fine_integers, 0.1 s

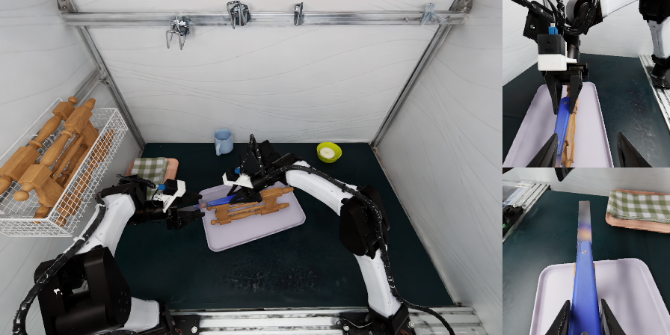R 347 115 153, -20 82 -54, 97 23 -1, 27. L 277 205 225, 23 -95 -22, -97 -24 0, 57. Camera -58 59 795, 64 -1 -77, -2 -100 0
34722,11484,15254,-13972,-17589,-7499,2652,27744,20458,22483,15590,-12297,12540,5665

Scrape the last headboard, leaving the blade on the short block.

34600,11363,15094,-13972,-17589,-7499,5774,27730,20454,22476,15602,-12297,12529,5792
